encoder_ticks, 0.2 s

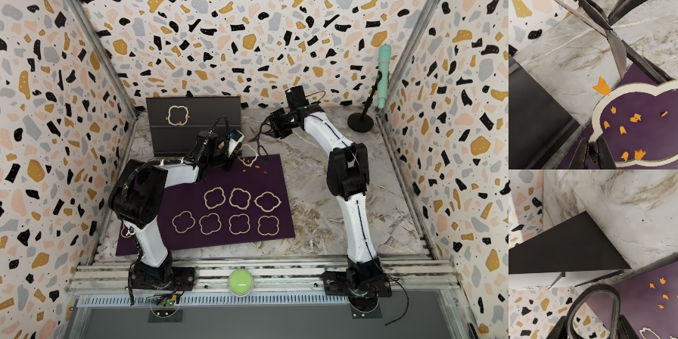R joints 21 137 124 -39 -32 79, 530 -18 147, 33 67 -67, -61 -39 -69, 39. L joints -20 104 55 16 15 19, 437 93 114, 67 -53 -52, -69 -71 -15, 7. Camera -199 -11 928, 56 4 -82, 3 -100 -2
2286,3611,3458,1606,1687,2952,39,1819,3231,2670,2228,2222,2268,7

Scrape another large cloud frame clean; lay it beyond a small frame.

2286,3610,3462,1600,1663,2967,0,1821,3230,2669,2272,2285,2268,0
